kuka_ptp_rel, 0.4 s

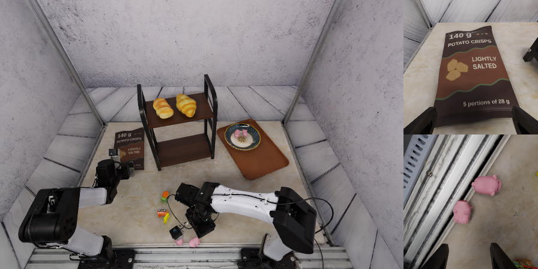R joints 64 89 59 -56 -14 -58, 91 -36 87, -17 18 -97, 85 52 -6, 48. L joints 2 89 25 34 -5 -1, 388 333 86, 87 11 -48, 11 -99 -4, 87. Camera -130 -59 886, 66 0 -75, -1 -100 -1

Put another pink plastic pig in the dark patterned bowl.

R: PTP_REL {A1 0.75, A2 1.75, A3 -0.18, A4 1.05, A5 -0.55, A6 -0.97}
R: GRIP(48.5)
